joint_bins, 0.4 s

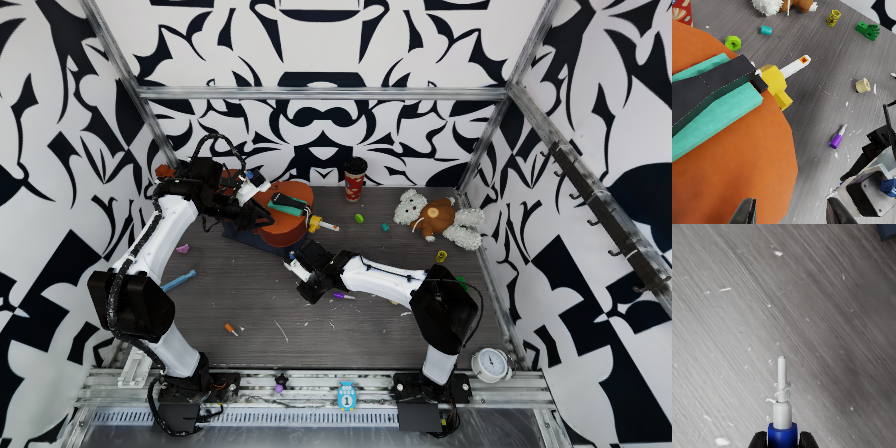R joints 53 101 71 -34 -3 0, 246 34 88, 21 38 -90, 80 -59 -6, 13. L joints -6 97 96 -61 48 38, 368 137 270, 21 -77 -60, -86 -44 25, 33. Camera -137 -39 897, 61 -1 -79, 0 -100 1

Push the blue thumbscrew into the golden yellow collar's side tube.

136 107 119 112 151 187 0 128 127 128 128 128 127 95
